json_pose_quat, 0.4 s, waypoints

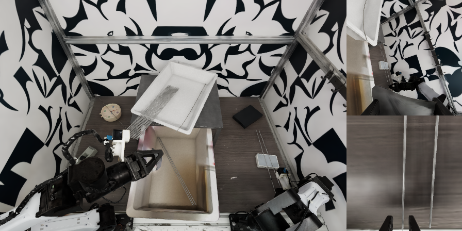R 95 -436 48, 18 0 -98, 0 -100 -1, 20. L 126 93 408, 57 -81 -17, -27 -38 89, 61. Camera -106 48 903, 61 -1 -79, 0 -100 1
{"right": {"position": [0.095, -0.436, 0.048], "rotation": [0.003, -0.996, 0.002, -0.091], "gripper": 0.020}, "left": {"position": [0.126, 0.093, 0.408], "rotation": [0.555, 0.763, 0.063, 0.325], "gripper": 0.061}}

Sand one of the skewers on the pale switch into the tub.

{"right": {"position": [0.099, -0.440, 0.030], "rotation": [-0.006, -0.996, 0.012, -0.090], "gripper": 0.021}, "left": {"position": [0.126, 0.094, 0.408], "gripper": 0.057}}
